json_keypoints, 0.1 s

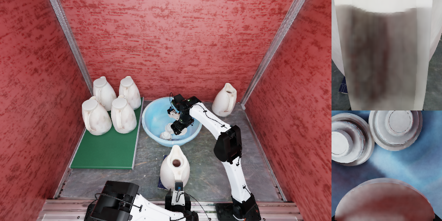R 403 -53 119, 12 6 -99, 69 -72 4, 76. L 63 -10 111, 83 -5 -56, -5 -100 1, 49. Camera -125 66 867, 67 -3 -74, -2 -100 3
{"right": {"points": [388.8, -60.7, 237.7, 370.0, -18.3, 117.0, 436.6, -87.8, 120.7]}, "left": {"points": [-36.1, -3.7, 177.9, 61.5, -44.0, 111.4, 65.0, 24.8, 110.6]}}

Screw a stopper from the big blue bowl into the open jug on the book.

{"right": {"points": [356.4, -62.5, 294.8, 356.2, -35.3, 174.7, 403.3, -64.7, 180.9]}, "left": {"points": [-35.3, -4.9, 178.9, 63.6, -23.3, 112.1, 64.7, 3.2, 111.8]}}
